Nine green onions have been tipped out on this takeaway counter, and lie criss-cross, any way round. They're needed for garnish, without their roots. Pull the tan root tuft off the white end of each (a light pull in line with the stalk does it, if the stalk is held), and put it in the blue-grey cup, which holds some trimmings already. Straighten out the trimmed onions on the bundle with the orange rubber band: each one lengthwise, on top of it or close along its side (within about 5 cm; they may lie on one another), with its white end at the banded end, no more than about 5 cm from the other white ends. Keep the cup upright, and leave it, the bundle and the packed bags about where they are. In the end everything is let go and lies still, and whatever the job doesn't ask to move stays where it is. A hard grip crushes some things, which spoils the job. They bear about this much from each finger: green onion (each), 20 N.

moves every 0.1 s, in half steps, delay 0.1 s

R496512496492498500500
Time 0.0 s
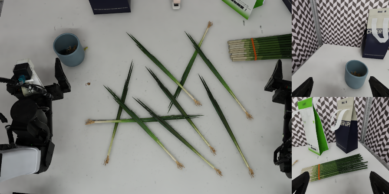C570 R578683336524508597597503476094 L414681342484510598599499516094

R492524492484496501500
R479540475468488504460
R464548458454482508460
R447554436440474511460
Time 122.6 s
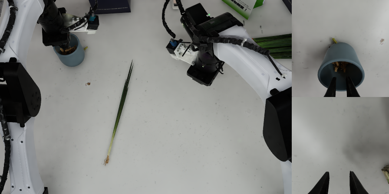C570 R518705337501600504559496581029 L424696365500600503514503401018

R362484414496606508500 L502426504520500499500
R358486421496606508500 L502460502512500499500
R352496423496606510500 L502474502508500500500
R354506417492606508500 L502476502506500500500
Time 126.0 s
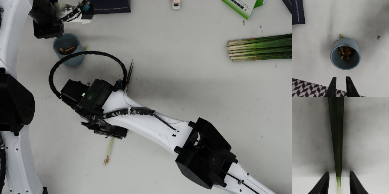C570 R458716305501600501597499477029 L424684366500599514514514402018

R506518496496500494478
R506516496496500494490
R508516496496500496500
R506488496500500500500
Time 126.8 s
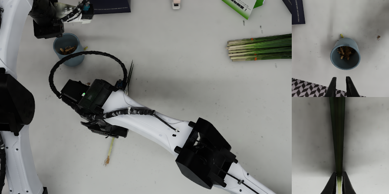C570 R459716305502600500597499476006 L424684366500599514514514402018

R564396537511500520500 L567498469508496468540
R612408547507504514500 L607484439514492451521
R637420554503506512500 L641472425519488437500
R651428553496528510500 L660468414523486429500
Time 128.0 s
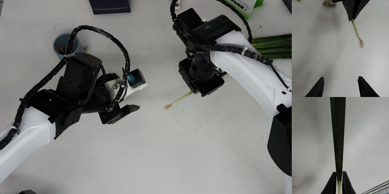C570 R514696326493600493552498415006 L477686316562572532537509407057

R497468480498510506500 L575478476506476456500
R495466484500504506500 L561490513501482472483
R497468486500502506500 L558506533497488484483
R497466486500502506500 L554522537496492494490
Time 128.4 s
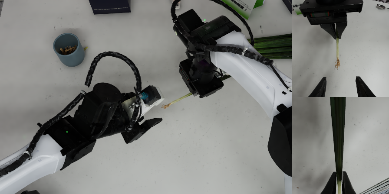C570 R513696325492599492547497412006 L489687309570561537545503410045

R499470488 L550518534498496496500
R500480490 L535496524504498494500
R500494494 L523486519506498492500
R498502498 L517484515506498492500
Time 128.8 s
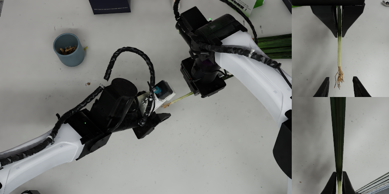C570 R513692324490599493546498411006 L494692312568564535546500411040

R498504500 L515486511506498492500
R498504500 L515488511506498492500
R500504502 L513488511506498494500
R500504502 L510492510504498494500
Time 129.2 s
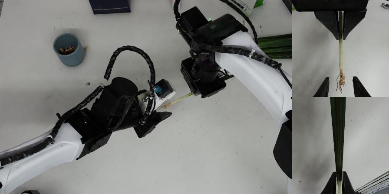C570 R513692323489599492546498411006 L495691313569563536546500411040

R498504502 L506494506
R500504502 L504496504
R498504502
R498504502
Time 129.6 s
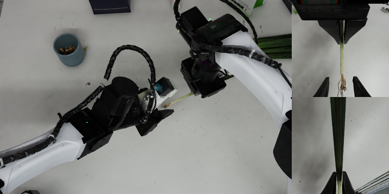C570 R513692323489599492546498411006 L496690314570561537547500412040

R498504502
R498504502
R498504500
hold
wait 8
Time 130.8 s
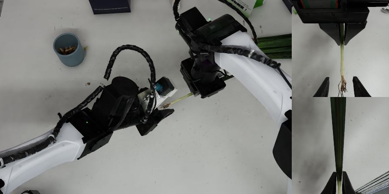C570 R513692323490599492547498412006 L496690314570560537547500412040

hold
L500502498500502502470
L500502498500502502470
L500502498500500502484
hold
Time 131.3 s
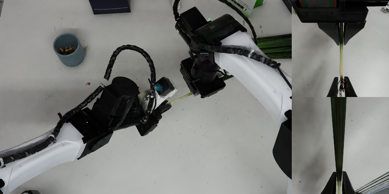C570 R513692324489599492546498411006 L496690314570561537547500412012

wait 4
R502500500 L498500498
hold
R510502506 L483498489498502500500
R518502509 L467498482
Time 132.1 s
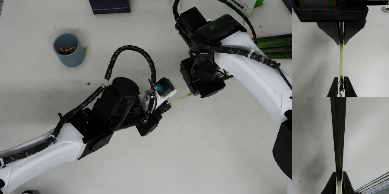C570 R513692323489599492547498411006 L496690314570561538547500412012

R527504517 L459498478496502502500
R535506524504502498500 L457502474494504502500
R562512551508510496500 L441508491487510513500
R577516570510516494500 L428514505481514523500
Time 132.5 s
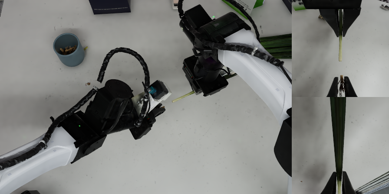C570 R515692325488599492545499411006 L491690312569563536547500412012

R605522597512522489500 L398504539478518535500
R624526618513528487500 L381490564480524543500
R632520632515530487500 L364494579480528553500
R636518632517530485500 L353506571477532559500
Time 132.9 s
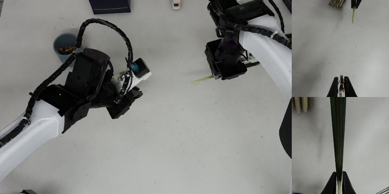C570 R531697339490599497531500405006 L476687325558576531546502411012

R632516624515530485500 L353510563477536561500
R628518614511528483500 L349508563477536563500
R601520593509522488500 L343504566479534565500
R580526572510518490500 L341502568481532567500
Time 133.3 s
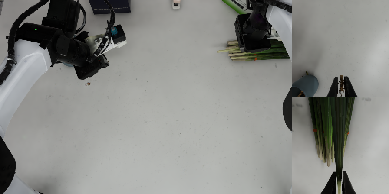C570 R549700359494600506515506401006 L457685342539589523537507407012

R548532532504510492500 L347502563483528563500
R525532515502504494500 L355502563483526561500
R512524507 L386504543484520547500
R512524503500502494500 L415506530488516535500
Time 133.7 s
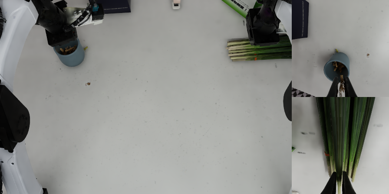C570 R558705367498600508508508401006 L433682364511597520521517404012

R512516501 L448510498487510521500
R510506504 L471508489488508511500
R510506504 L481510483490504506500
R510506502 L487510489492502502500
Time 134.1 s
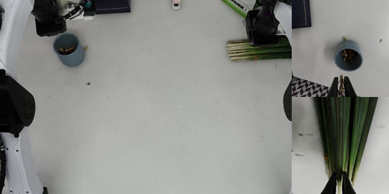C570 R558707367498600508508508401006 L426682367501598518514517403012

R510506504 L488512491492500502500
R510506504 L489512488492498500500
R510506502 L490512490492498500500
R506506502 L490512490492498500500
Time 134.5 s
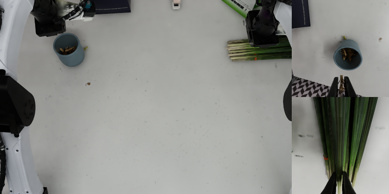C570 R559707367499600508508508401006 L426682367501599517513517402012

R506504502 L490512492494498500500
R504504500 L494508494
L498502496
hold
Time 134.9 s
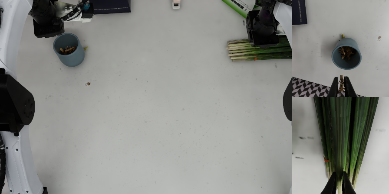C570 R560707367500600508508508401006 L425683366500599515514515402012

hold
hold
R500500498500500500510 L500508498498500500500
R500500498500500500510 L500514500496500500500
R500498498500500500506 L500542500490500500500
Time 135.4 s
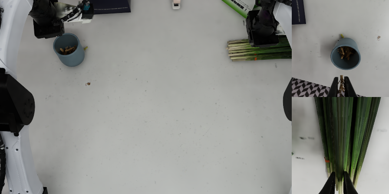C570 R560708368500600509508509401013 L425684366500599514514514402012

R500496494 L500568500482500501500
R500480494502500502500 L502590498478500501500
R500464494504500502500 L500598498476500501500
R502446490508498502500 L500570498484500501500
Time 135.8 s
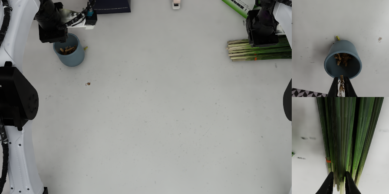C570 R560708368500600510508510401016 L425694365499600505514505401012

R499430486510496502500 L500542502490500500500
R506420452508486502540 L500514504498500500506
R513412427506476502540 L500502506500500500506
R523404385502462502526 L500496506
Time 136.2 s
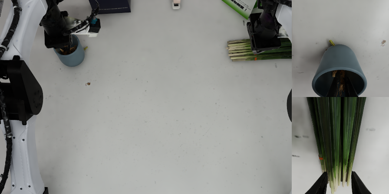C570 R560705361500600506510506401045 L425702364499600498514498401015

R530400368502452502506 L500496506
R531404350500446502500 L500492504502500500500
R529408346498442502500 L500486502504500500500
R525418353496442502500 L500458502510500500500
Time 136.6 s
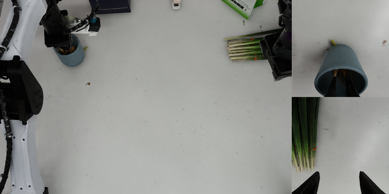C570 R566694337501600501528501404060 L425701365499600499514499401017

R523426359494444500500 L500430502518500499500
R517444393498454500500 L500396498522500499500
R510456423500462500500 L500364494526500499500
R504470462502474502500 L500362498526500499540
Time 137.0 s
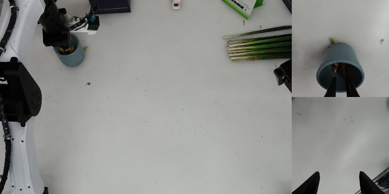C570 R570685316501600498548497412060 L424697365499600502514502401017

R501478484504482502500 L500376502522500499540
R500482494504490502500 L500416500516500499524
R500482496504492502500 L500448496510500500500
R498482498506494502500 L500476492
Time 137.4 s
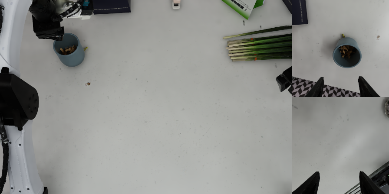C570 R570684313501600496554496416060 L425682367500599513514513402059

R498482498506496502500 L500478494
R498482498506496502500 L500478496
R498486498 L502478496
R498492500 L500478496
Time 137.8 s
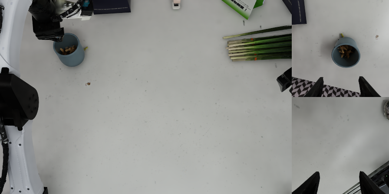C570 R570682313501600498556498417060 L425682366500599512514512402060

R498496502 L500476498
R498498504 L500476500
R498498504 L500482502
R498498504 L500490502
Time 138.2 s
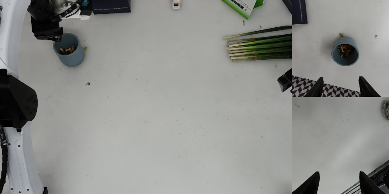C570 R570682312501600498557498418060 L424680366500599513514513402060

R498498504
R498498504
R500498504
hold
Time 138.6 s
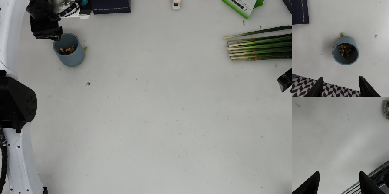C570 R570682313500600499557499418060 L424679365500599514514514402060

hold
hold
hold
hold
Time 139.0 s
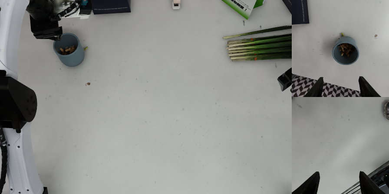C570 R570681313500600499557499418060 L424679365500599514514514402060

hold
hold
hold
hold
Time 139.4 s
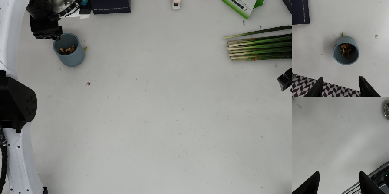C570 R570681313500600499557499418060 L424678366500599515514514402060

hold
hold
hold
hold
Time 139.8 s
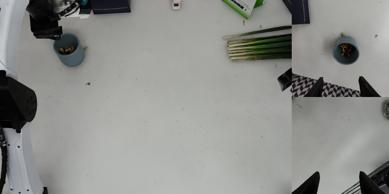C570 R570681313500600499557499418060 L424678366500599515514514402060

done
